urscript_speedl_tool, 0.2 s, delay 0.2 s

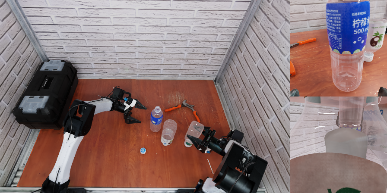R 244 748 375, -78 12 61, -62 3 -79, 60. L -5 817 515, 94 7 -33, -34 3 -94, 92. Camera 891, 1 78 62, 100 -2 0

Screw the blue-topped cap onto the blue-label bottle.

speedl(in_tool([-0.015, 0.005, -0.055, 0.28, 0.02, 0.03]), a=5) # right
rq_move(0) # right
speedl(in_tool([0.003, -0.002, 0.000, 0.03, -0.04, 0.00]), a=5) # left
rq_move(0) # left
